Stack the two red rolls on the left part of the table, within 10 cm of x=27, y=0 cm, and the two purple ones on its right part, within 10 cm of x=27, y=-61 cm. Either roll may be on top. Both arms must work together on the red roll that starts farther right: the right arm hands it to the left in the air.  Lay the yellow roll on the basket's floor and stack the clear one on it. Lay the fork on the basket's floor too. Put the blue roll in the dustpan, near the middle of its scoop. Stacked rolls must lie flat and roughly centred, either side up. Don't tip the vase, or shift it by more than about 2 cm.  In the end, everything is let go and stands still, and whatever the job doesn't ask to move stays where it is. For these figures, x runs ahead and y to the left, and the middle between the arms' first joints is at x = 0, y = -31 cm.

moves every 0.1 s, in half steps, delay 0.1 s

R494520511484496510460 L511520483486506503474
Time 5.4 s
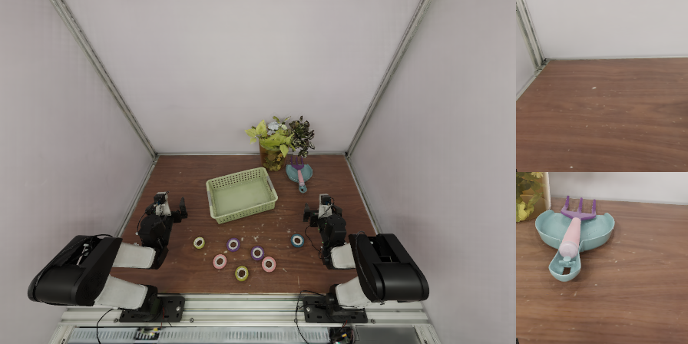C550 R562679355505527596600493497096 L405669358484515598599510514097

R489540523470494521460 L523540466472512506474
R484538544465492530467 L530540453466516508486
R483532557465492535487 L536538451466518508500
R481532561460490539493 L536540451465518510500
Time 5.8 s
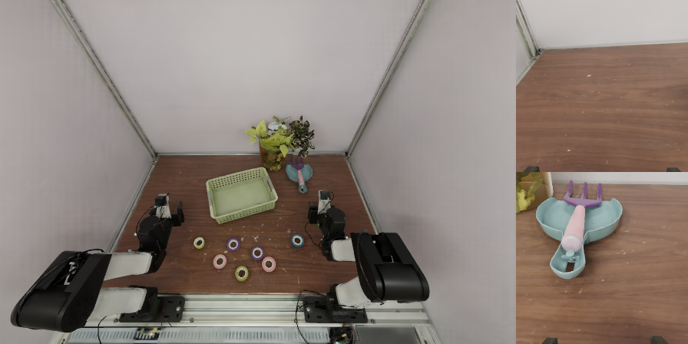C550 R562682361500537593600500499049 L407670354488522597599512510072

R480542559455490539500 L534544449463518508500
R480546559452490542500 L533546448462518510500
R477546559450488544500 L533546445462518510500
R477544559450488544500 L534544446463518511500
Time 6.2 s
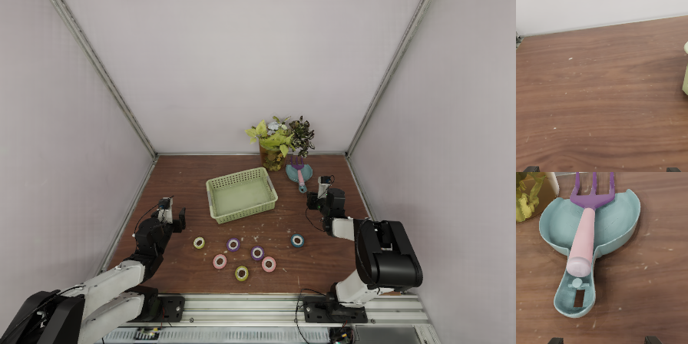C550 R560683374489550586598518502045 L412671347495533594599515500071

R476542558450490544500 L534538446465518510500
R476536558453490544500 L533530448465518510500
R477534559455490542500 L534522449467518510500
R488524557466492534500 L536516448467518510500
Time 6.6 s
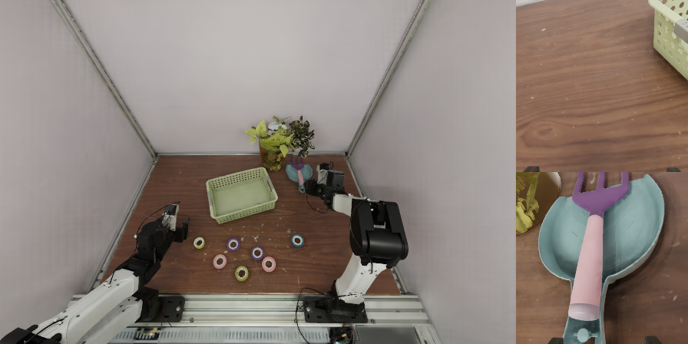C550 R559685387475562575593536501045 L417675339502546589598518488071

R494516554474494525500 L536520442466518511500
R493514527483496517500 L536520436463520511500
R490514507487498513500 L534518432462518510500
R490514493489498508500 L538516425459520510500
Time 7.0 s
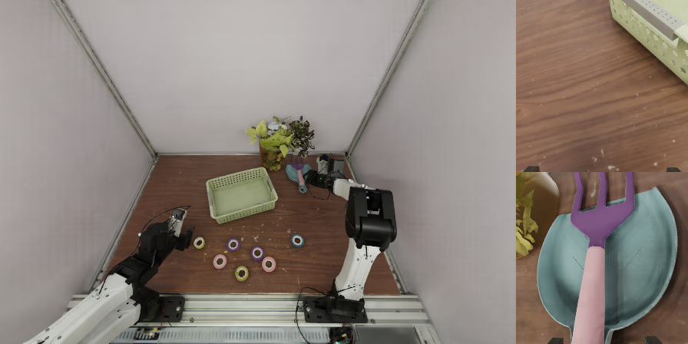C550 R559685397468565569589545499045 L425676331511559580594519473071

R493512493491498506500 L543514418458520511500
R494510497494498506500 L550518408452524511500
R494506500 L551518401448524513500
R497504503 L557518396446526514500
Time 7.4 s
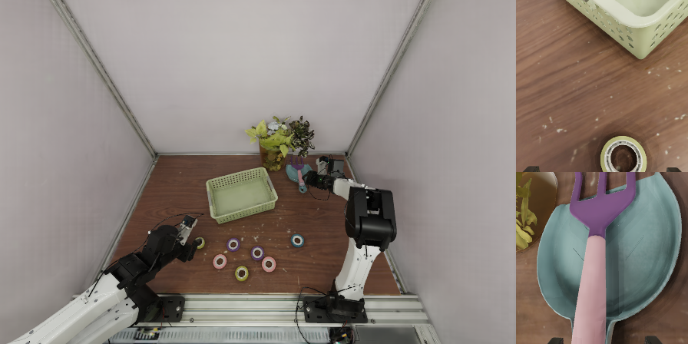C550 R558686395466567566588547498045 L435677320521573565587516454071

R497504503 L563516393443530514500
L564514397446530514500
L561510405450528513500
L550506428462522510500
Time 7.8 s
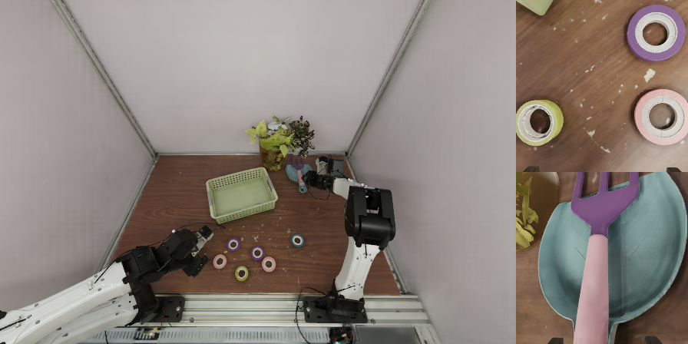C550 R558687396465567566588548498045 L447679305525589538575508434071

L537502449473516507500
L517498472484506504500
L507492484492502500500
L501492493
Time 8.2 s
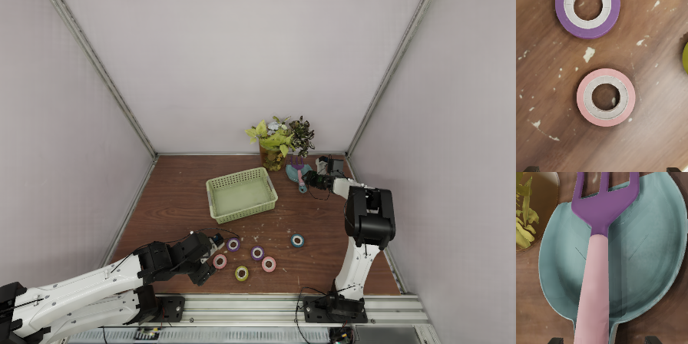C550 R558687396465567566588548498045 L453681297524594524568501426071

L500494494
L500492497
L500492497
L500494497
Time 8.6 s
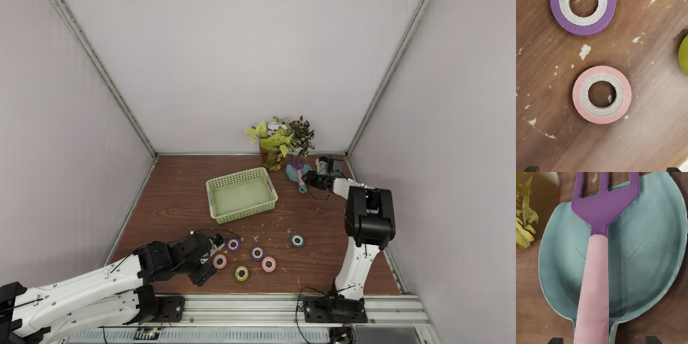C550 R558687396465567566588548498045 L453681297524594522568500426071

L501496499
hold
hold
hold
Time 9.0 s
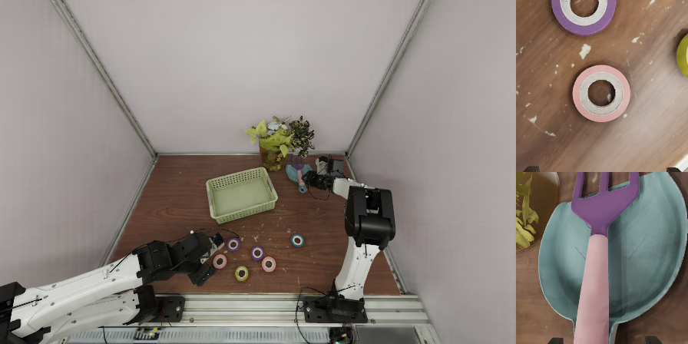C550 R558687396465567566588548498045 L453680297524595522568500427071

hold
hold
R499510516499502490488 L517510514504500496500
R497518531497504480488 L534522528506500492500
R490526552497504472493 L544542538506500492500
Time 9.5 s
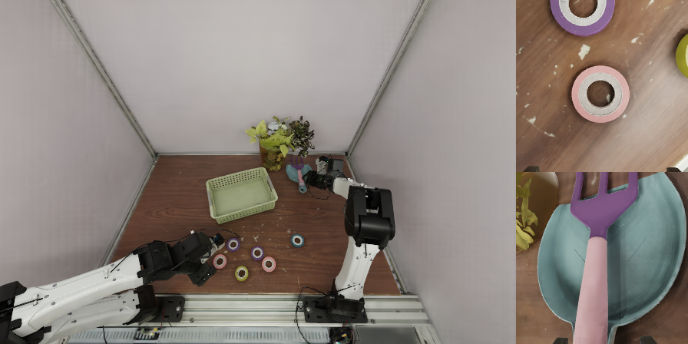C550 R558687397466567566588547498037 L454681297524595522568500427071

R473532561496502465500 L545560543507500493500
R467534552497498469500 L531564534504500496500
R474534540497498475500 L521560527
R487534524497500480500 L511548520503500497500
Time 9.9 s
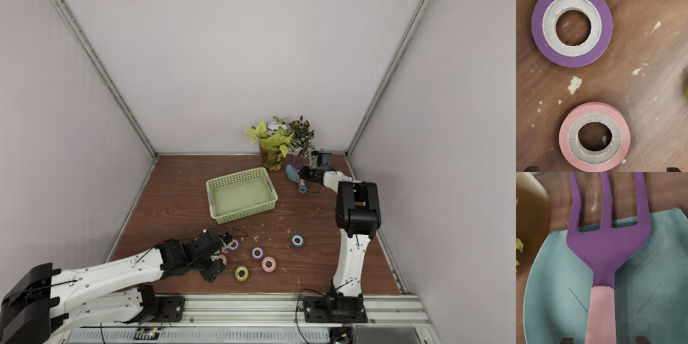C550 R554691408474570566593536498034 L459689301524595522569499427071

R496534521499500484500 L501546513501500501500
R496524513497500489500 L497534508
R493514504499498490500 L496522507
R494512497499498493500 L494512506
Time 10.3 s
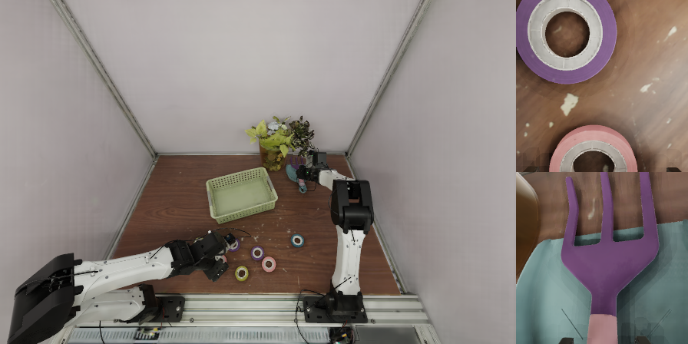C550 R553694412478571566595532498034 L460694302523595521569499427071

R494510494497498494500 L493512504
R494510494497498494500 L490512504
R493510493497498494500 L489512503
R494510494 L490512501
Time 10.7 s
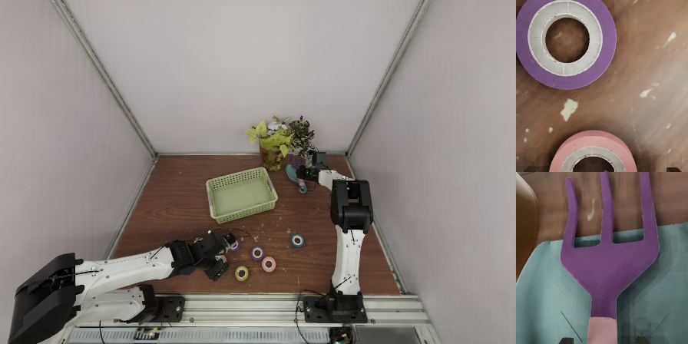C550 R553694412478571567595530498034 L461695303524594522569499428071

R496510493 L494508500
R497508494 L497504503
R500508494
R501508496
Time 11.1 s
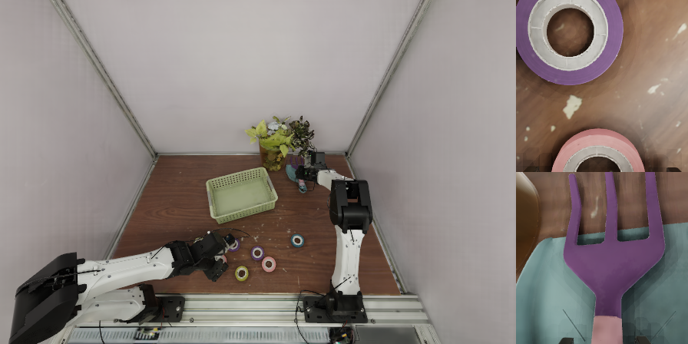C550 R552694412479572566596529499034 L460696303524595522569500427071

R501508496
R500506494
R501506496
R501506496
R501506496
R501506496
R501506496
R500506497
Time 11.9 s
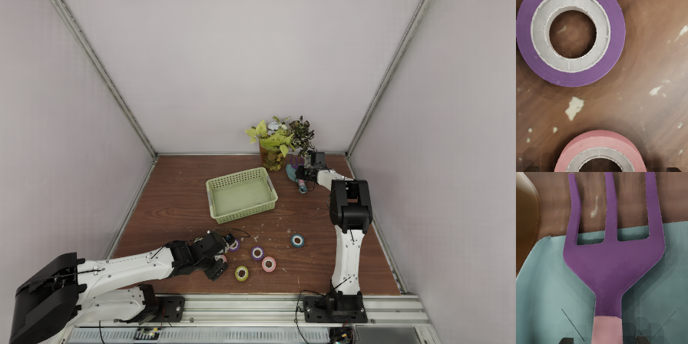C550 R552695412479572566596529499034 L460696303524595522569500427071

R500506497
R500504497
hold
hold
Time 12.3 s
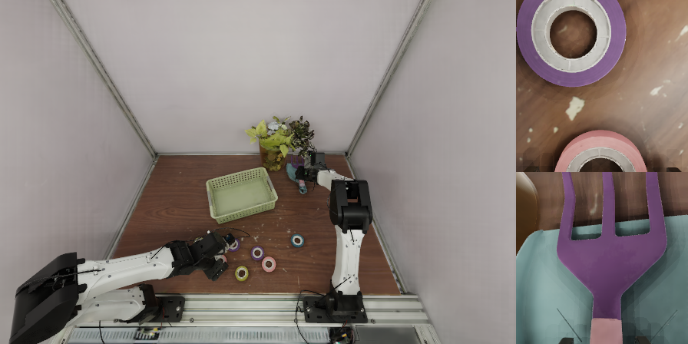C550 R552695411479572566596529499034 L460696303524595522569500427071

hold
hold
hold
R500500500500500500474 L499500499500500500468
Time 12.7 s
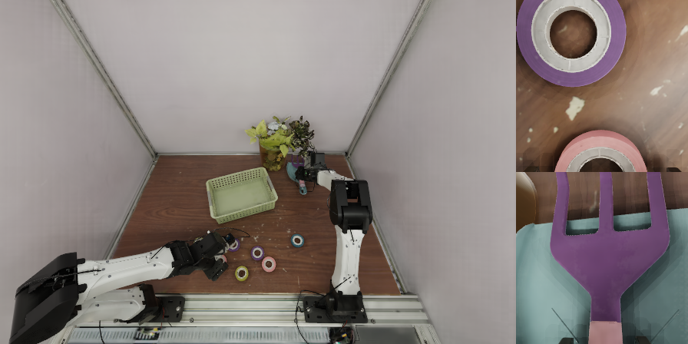C550 R552695411479573566596529499034 L460696303524595522569500427071

R500500500500500500474 L499500499500500500468
R500498503500500500487 L500500500500500500483
R500498503500500500488 L501498499500500500488
R500498503500500500488 L501498499500500500488
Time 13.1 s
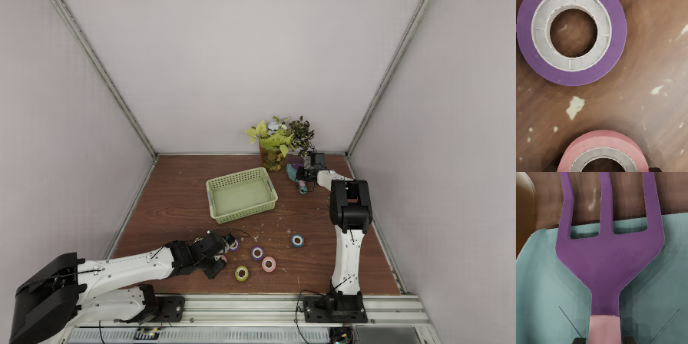C550 R552696411479573565596529498020 L460696303523595522569500427051

R500498503500500500489 L501498499500500500488
R493480499499500516490 L489484491496500504490
R487460496498498530490 L479466484493500510490
R487442496500498542490 L480434486494502508490
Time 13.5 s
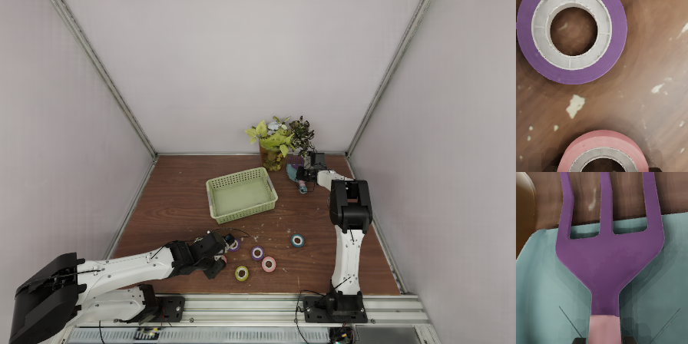C550 R552695411478573565595530498020 L459696302522595522569501427051

R486426497500498551490 L492404494497504503490
R499414493504498547490 L480408514501508496490
R506402492507498541490 L456428527501512496490
R521396468508496525490 L421464536500512497490
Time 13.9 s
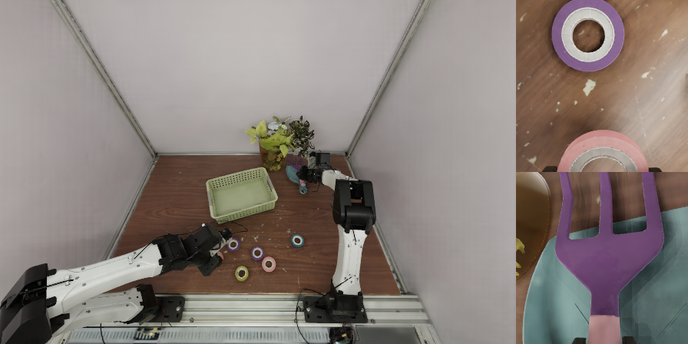C550 R552694409465570562588548496020 L456684304522595522569501427051

R534390446511496511490 L408484541500514497490
R524380425514484497490 L407494542501516496490
R510374419520472486490 L408504538500518497490
R478376421523454475490 L412506536500520497490
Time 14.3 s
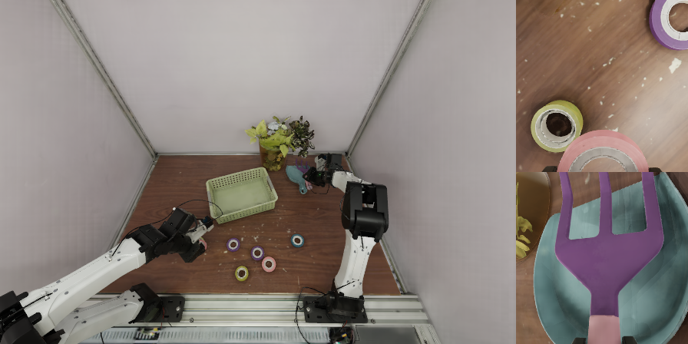C550 R558687399461570559585552494020 L439681313521595524572502431051

R454388419523440466490 L414504541501520496490
R435398421523434460490 L406506545501518496490
R425406419521430459490 L402504552503518494490
R414414428521430459490 L408496558504514493490
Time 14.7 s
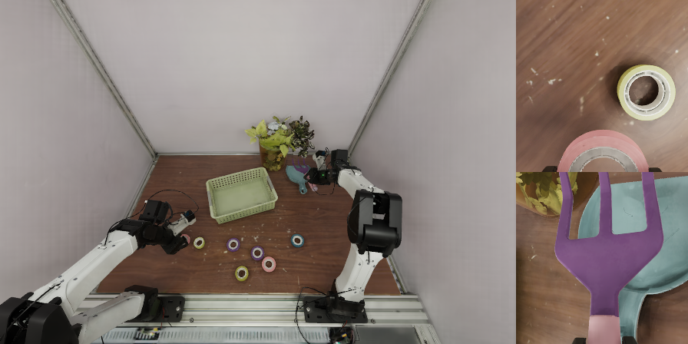C550 R553675388458573554590539519020 L420684320519596522574501433051

R413418435523434458490 L415490562509512492490
R404424452528432466490 L439488552510510493490
R397420464535430473490 L457488542507506493490
R397424476541428487490 L484486530509506494490
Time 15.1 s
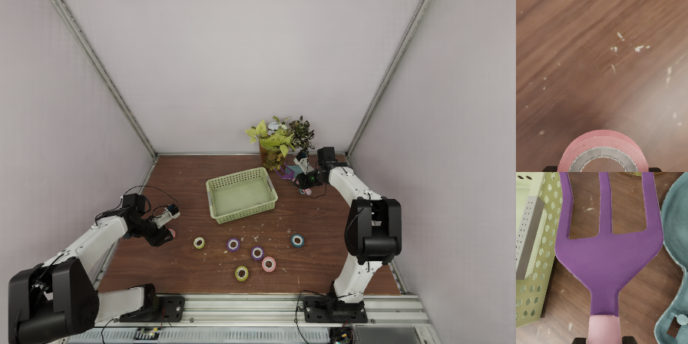C550 R538670377454579541583522551020 L404686327519596521576499435051

R398428480542426497490 L498484524509506494490
R395434483541424504490 L508484517507506493490
R391440487538422507490 L510484516507504493490
R384456488535422510490 L510484516507504493490
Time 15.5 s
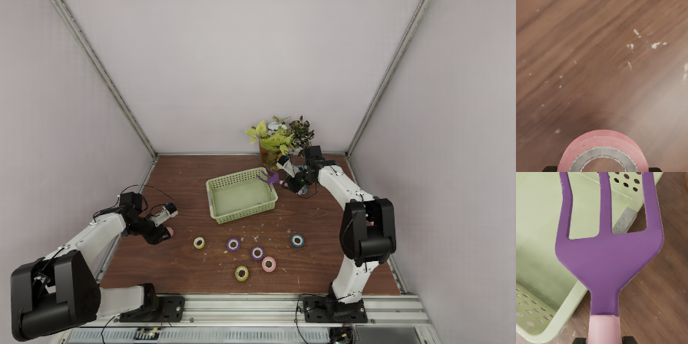C550 R524667373445577533561510579020 L402686328519596521575499434051

R384476485528420509490 L508484514507504493490
R387486480525422509490 L507486513506502494490
R388482478525422509490 L506492509504502496490
R391480476525422511490 L503496503
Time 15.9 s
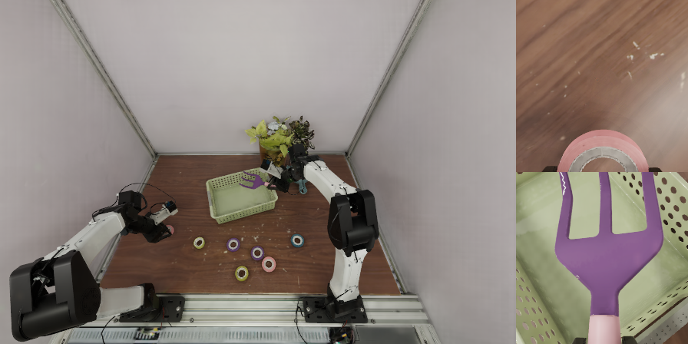C550 R507669372435574517528502596020 L403684330522595523574500433051

R393478474523420511490
R398480474520424511490
R403482473517428511490
R417478478514444511490
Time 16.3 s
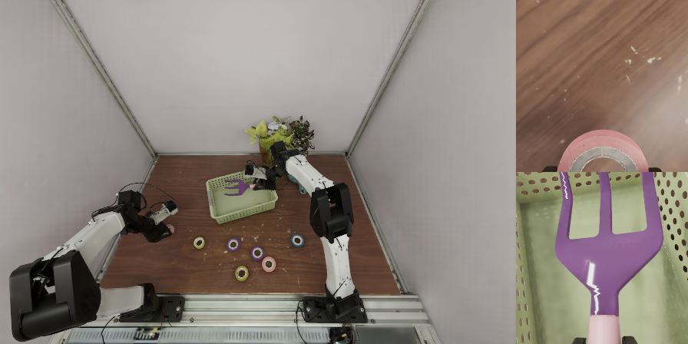C550 R491671373431573500491492599020 L403684330523594524574499432051

R428472487514458511490
R456470487508474511490
R477468486504484510490
R490468484500492511490
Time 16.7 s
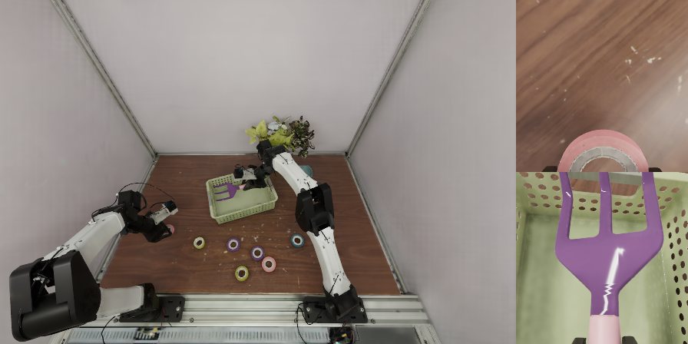C550 R481672373431572491472484595020 L403684330523594524574499432051

R492468489500494511490
R492468491500496511490
R492468491500496511490
R492470494500496508490
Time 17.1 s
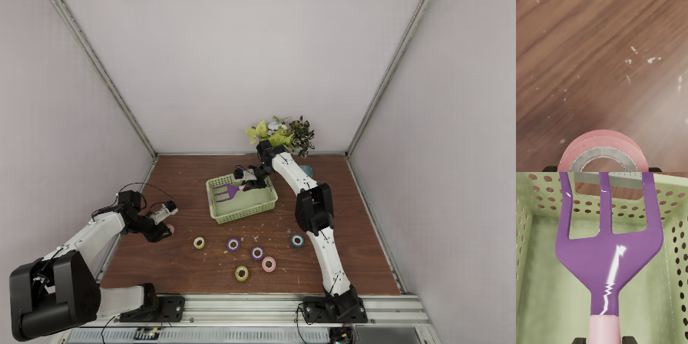C550 R481671372431571490470485594020 L403684330523594524574499432051

R494474497501498507490
R497480500
R500494497
hold
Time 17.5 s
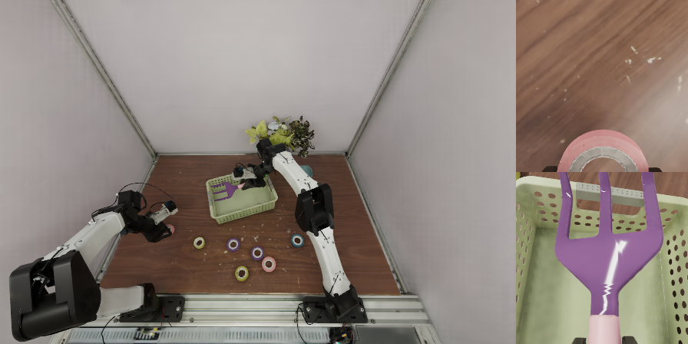C550 R480668372428569489469483594020 L403684330523594524574499432051

hold
hold
R506518497497500497490 L500516511503498500490
R509536494493498496490 L503534523507498501490
R511560492487498493490 L504548521
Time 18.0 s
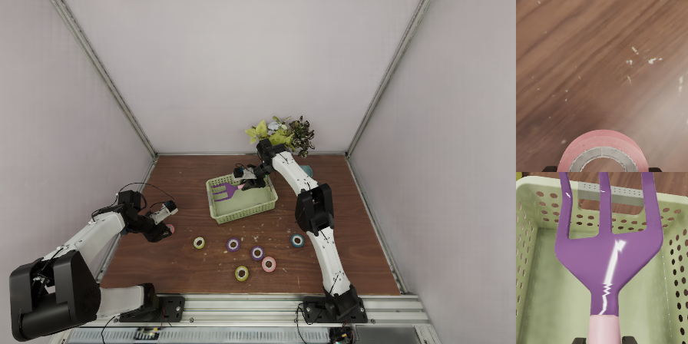C550 R480669371429569488469485594020 L403684331523594525574500432051

R511582492482498490490 L508562511500500500490
R513602490477498489490 L510558501496500499490
R513614490476498487490 L510552496494500500490
R514600492479500490490 L509538494
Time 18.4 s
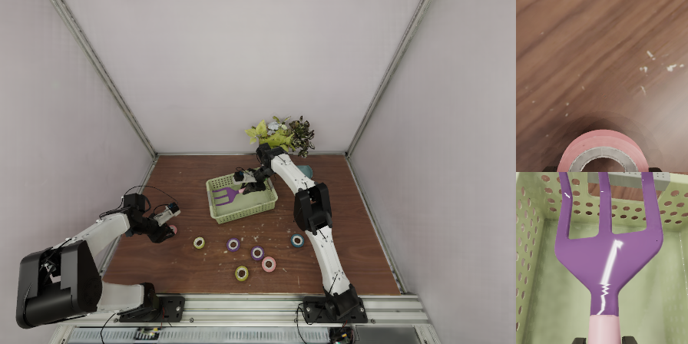C550 R480677370431570483467491594020 L403691332523594525574500432051

R513580493483500491490 L509526494
R511568494487500493490 L506516497
R509566494489500494490 L506514494
R509568492489500494490 L507516493
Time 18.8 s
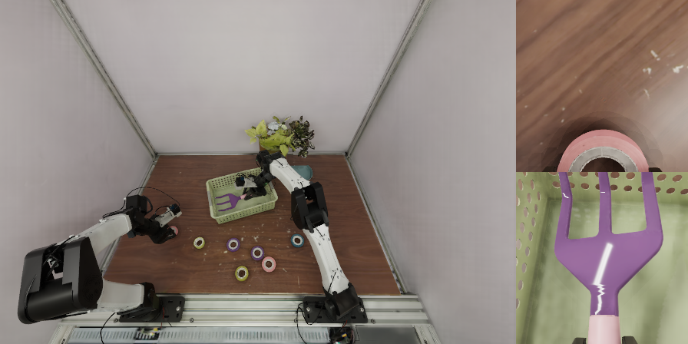C550 R481686369433571478467498594020 L403693333522594525573501432051

R509570492487500493490 L507516493
R509558494490500493490 L507514493
R506546497493500496490 L503508494
R506532500496500496490
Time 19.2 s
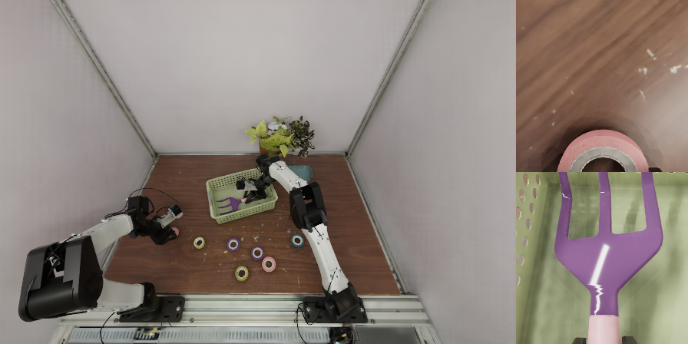C550 R482691368434571475467502594020 L404695332523594524574499432051

R506528500
R507528499
R507528499
R507526499
R504522499
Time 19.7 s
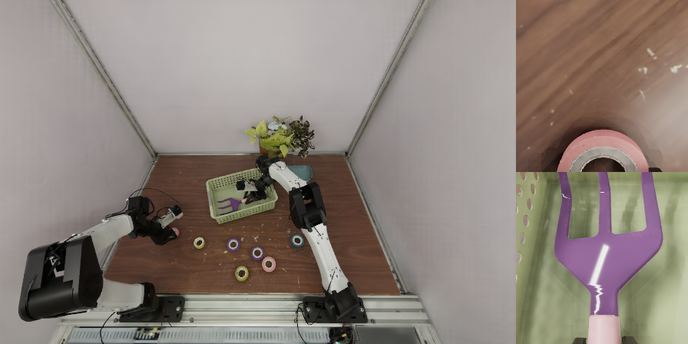C550 R482693368434571475467503594020 L404695332522595524574499433051

R503512500
hold
hold
hold
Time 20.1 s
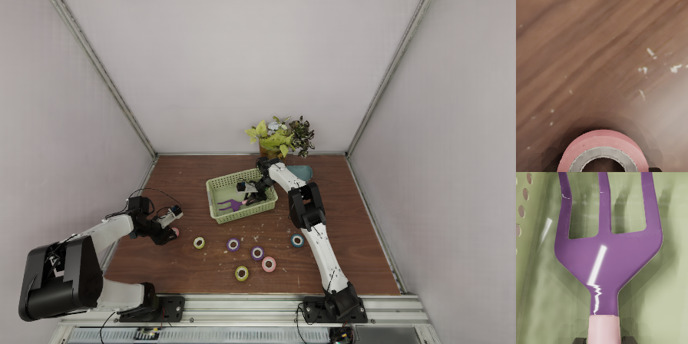C550 R483695367435571473467505594020 L404695332522595524574499433051

R501498501501500499519 L500500500500500500525
R501498501500500500519 L500500500500500500525
R500498500500500500515 L500500500500500500518
hold
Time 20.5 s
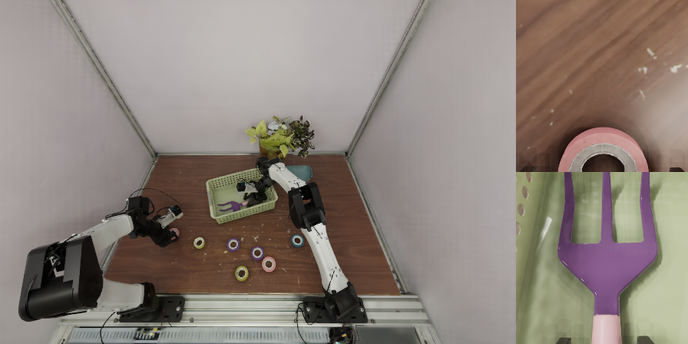C550 R483695368435571474467505594037 L404695332522595524574499433075

hold
hold
R499478504506500503500 L503482489494500497500
R499458507513500504500 L506464477489500497500
R494416511523500509500 L504432482492500497500
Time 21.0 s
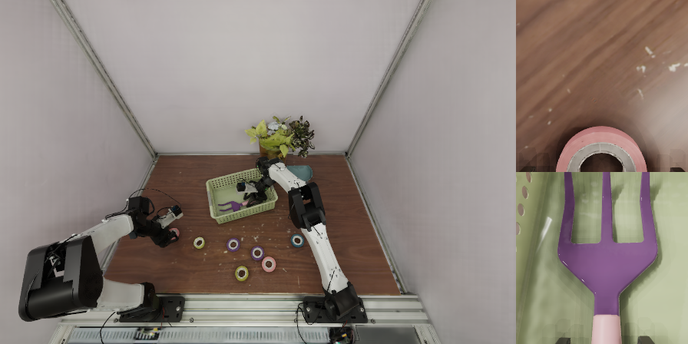C550 R483695368435571474467504594037 L404695331523595522574498433075

R493374516534500514500 L503400494
R499338510541502516500 L497400511506500500500
R503322500544504516500 L497416514508500500500
R520362466524516499500 L500454503
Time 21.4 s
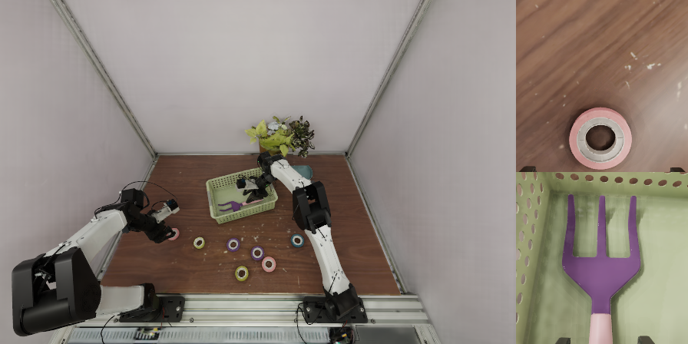C550 R483683368432571481467493594037 L404683332523595523574499433075

R534410438504528482500 L503474497
R546464407486540466500 L501482499
R547494391479546459500 L500482503
R546506379479548456500 L500480506
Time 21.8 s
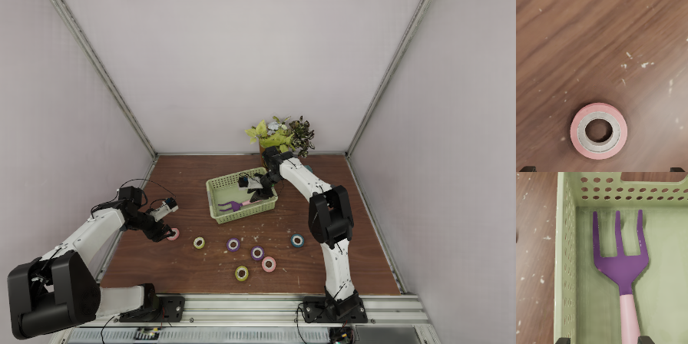C550 R490671357438578490477495597037 L404681331523595522574498433075

R546506381482548456500 L500480508
R544506394490548465500 L500482508
R543508404497548472500 L500488506
R541514411507546482500 L501494501
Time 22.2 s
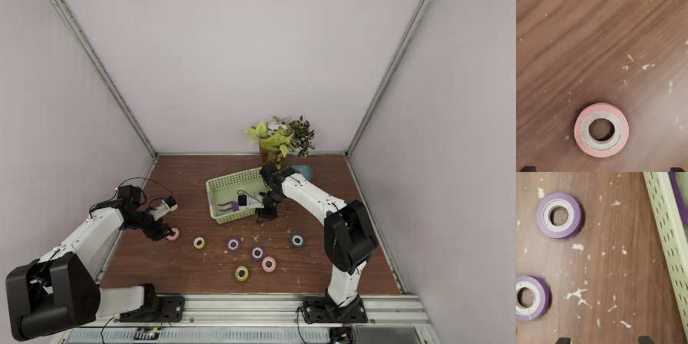C550 R497674334455589489497511599037 L404679332523595523574499433075

R538514417514546489500
R541518414518546493500
R541520414520546494500
R540522415520542494500
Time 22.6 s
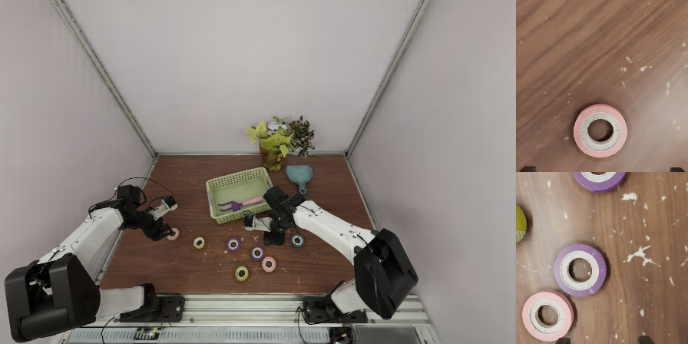C550 R506680315464593497517510598037 L405678332523594523574498433075

R537524421518540496500
R526518441516528499500
R516512456513518501500
R503502486511514503500
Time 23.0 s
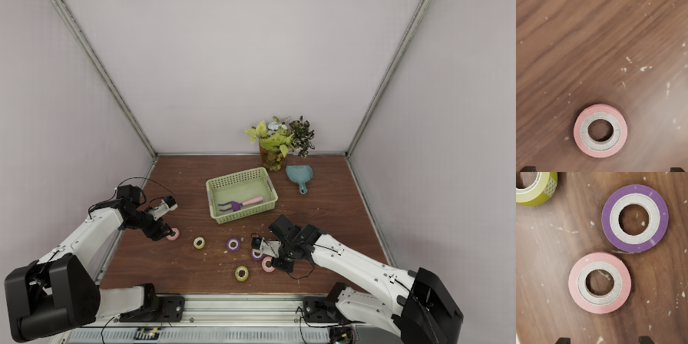C550 R513684299469595505529504596037 L405678332523594523574498433075

R496498501510510504500
R493496510508508506500
R493496510508506506500
R493496507507504507500
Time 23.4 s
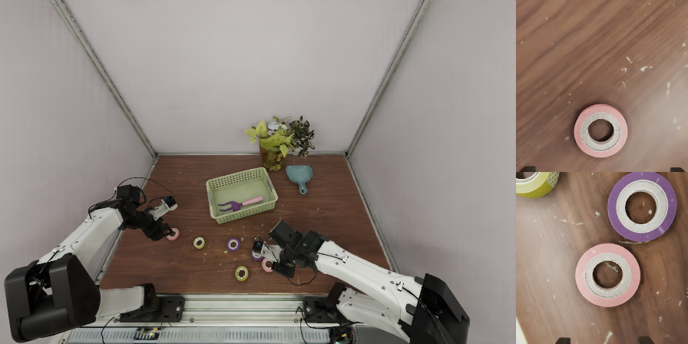C550 R514685297470595508532502595037 L404678332523594523574498432075

R493496507507504507500
R494494506506502506500
R494494506504502504500
R496496504
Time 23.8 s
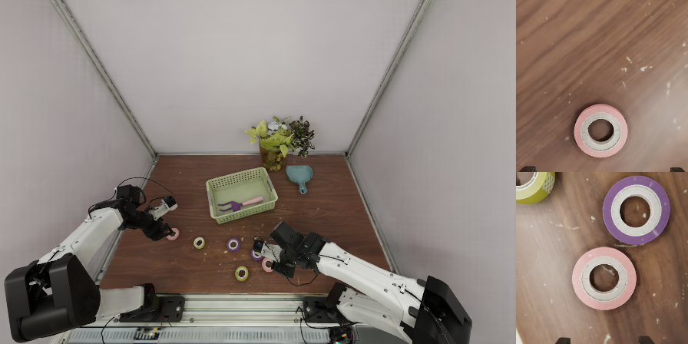C550 R513685298469594510533501594037 L404678332523594523574498432075

hold
hold
hold
hold
